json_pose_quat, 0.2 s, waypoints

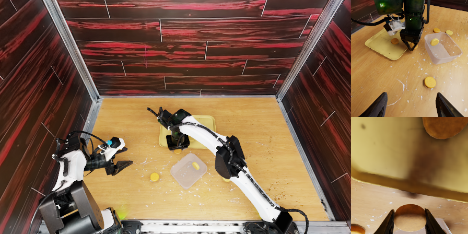R 351 60 41, -1 2 -100, 19 -98 -2, 40. L 249 268 168, 42 -78 -48, -88 -48 1, 64. Camera -116 57 885, 62 1 -78, 1 -100 -1
{"right": {"position": [0.351, 0.060, 0.041], "rotation": [0.011, -0.995, -0.095, 0.003], "gripper": 0.040}, "left": {"position": [0.249, 0.268, 0.168], "rotation": [0.265, 0.739, -0.438, 0.438], "gripper": 0.064}}

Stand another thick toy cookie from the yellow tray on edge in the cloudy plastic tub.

{"right": {"position": [0.343, 0.045, 0.091], "rotation": [0.088, -0.988, -0.123, 0.028], "gripper": 0.034}, "left": {"position": [0.255, 0.199, 0.168], "rotation": [0.259, 0.745, -0.427, 0.443]}}
